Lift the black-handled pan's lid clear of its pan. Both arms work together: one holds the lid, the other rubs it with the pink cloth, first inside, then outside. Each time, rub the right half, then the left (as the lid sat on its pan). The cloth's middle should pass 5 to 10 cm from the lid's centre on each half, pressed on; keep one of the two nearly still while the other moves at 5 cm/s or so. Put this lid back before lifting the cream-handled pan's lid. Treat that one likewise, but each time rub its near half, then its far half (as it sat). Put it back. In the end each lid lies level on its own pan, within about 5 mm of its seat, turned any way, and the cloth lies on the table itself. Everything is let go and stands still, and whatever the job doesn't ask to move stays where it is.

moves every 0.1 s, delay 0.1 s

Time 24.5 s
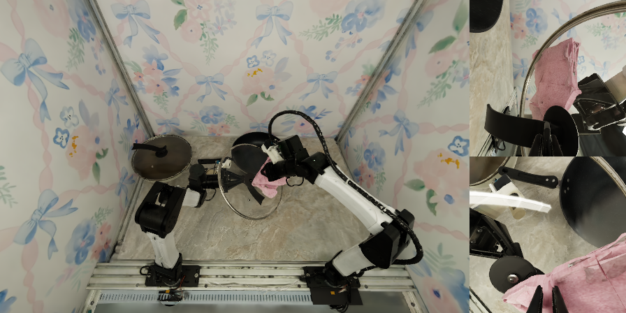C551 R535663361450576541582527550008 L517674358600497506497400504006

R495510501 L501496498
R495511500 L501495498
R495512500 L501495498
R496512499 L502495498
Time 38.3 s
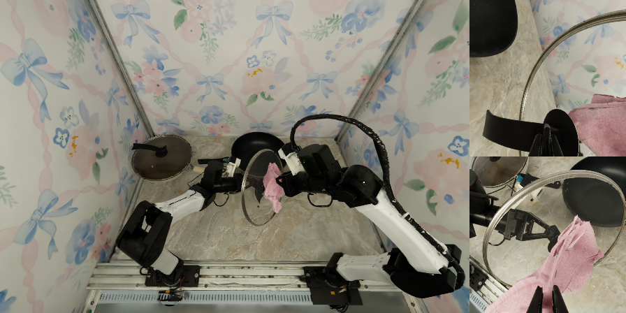C551 R546637337455572552586519548008 L529674355592529526536412469006

R539468497507496499492 L516467488524507509495
R526476495505495499492 L513468490520508505495
R525477494506495499492 L513465491520508504495
R527477494506494498492 L514462491521508505495
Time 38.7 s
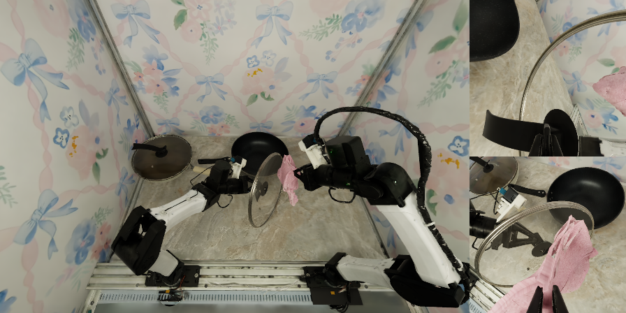C551 R556630338456570556587516547008 L531674353588537529547421461006

R536472496508496498492 L516458490523508506495
R526474495507495499492 L516456490521509502495
R523476495508493498492 L515453490522509502495
R525479498508493497492 L514453490523509503495
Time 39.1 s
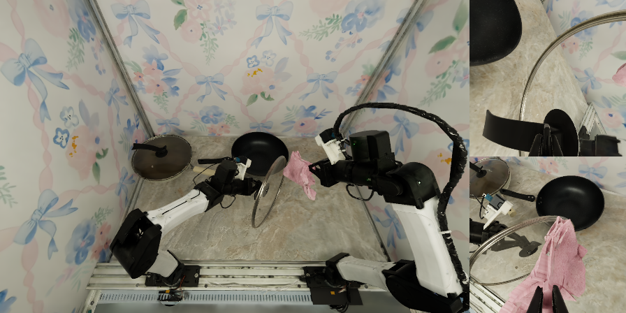C551 R568624339458568561587511548008 L533672351583545534556433452006

R529478502509494497492 L515453491523508504495
R527482511510493497492 L516449489525508506495
R522486518510491497492 L516447489527508507495
R514491518508490497492 L514449492525508505495
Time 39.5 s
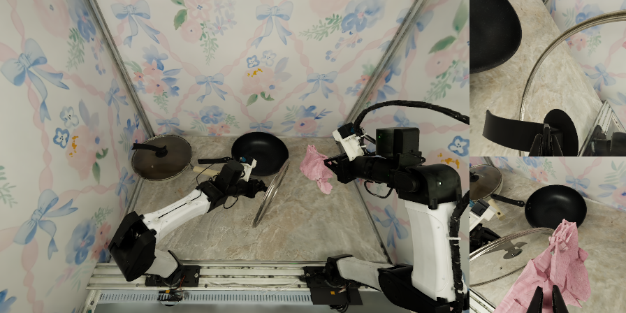C551 R579620342462564566589505546008 L535669349577551538563446445006

R509493525508489498492 L512450494524507504495
R506494530510489499492 L511452496524506505495
R507493533511491500492 L511452496523506505495
R507498537510491500492 L511451496524506505495
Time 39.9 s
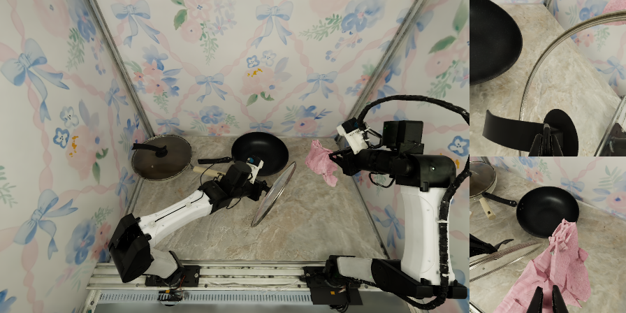C551 R585621350461564566587502549008 L536666347570555545569464437006

R506504540509491501492 L512450497524506506495
R505506539508492501492 L512452498524506505495
R505510539507493502492 L512454501524506506495
R504510538508493503492 L512458503524505507495
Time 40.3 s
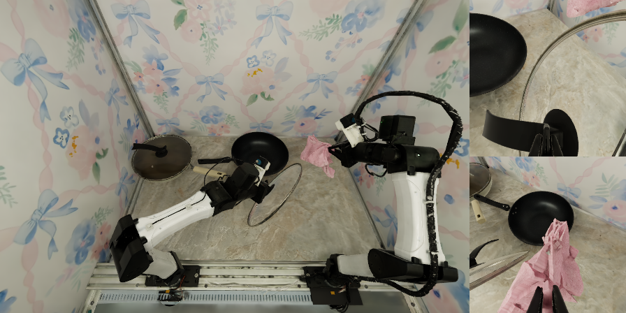C551 R589626361458562567585500553008 L537661345564557552571482432006

R504509534508494503492 L512462504522504507495
R503511533507494503492 L514466506523504509495
R501511532507494503492 L515471509524503512495
R498509527507494503492 L518477512525503515495
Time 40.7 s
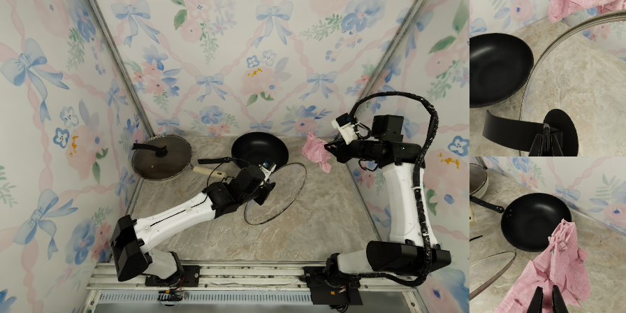C551 R591634372455560566583502555008 L537657344557555561571504430006

R496506522506495503492 L519481515526502517495
R494498514506495502492 L519485517526501519495
R492493508506496502492 L520486519527501519495
R493492505505496502492 L521487521527500518495
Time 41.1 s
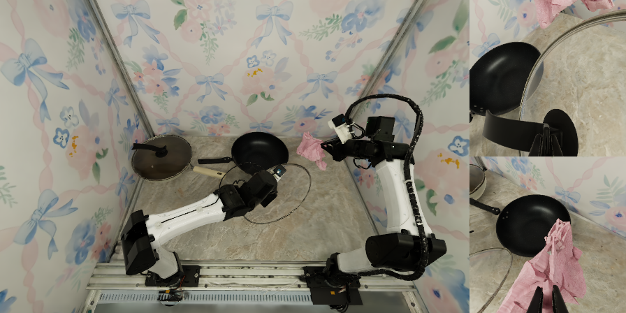C551 R591637376454558567583501556008 L541661346546555570566532432006

R493494503503497502492 L523486523527500518495
R495495501502495500492 L525487525528499517495
R496499499501494499492 L526487526528499517495
R497508499499490495492 L526490527528499517495
